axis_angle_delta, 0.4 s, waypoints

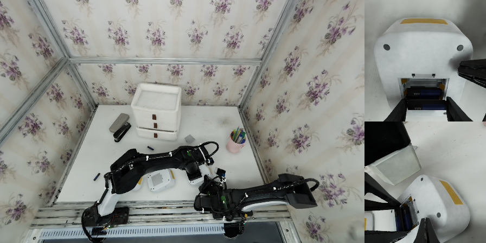R 149 -189 63, 87 9 -48, -14 -89 -42, 0. L 176 -133 51, 6 -27 -96, -97 -24 1, 44. Camera -145 -16 882, 64 -7 -77, -6 -100 3

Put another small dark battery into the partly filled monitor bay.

right position: 0.0 0.0 0.0
left position: 0.3 -1.4 0.6; rotation: -0.86 -0.44 -0.24 3.2; gripper: 3.3
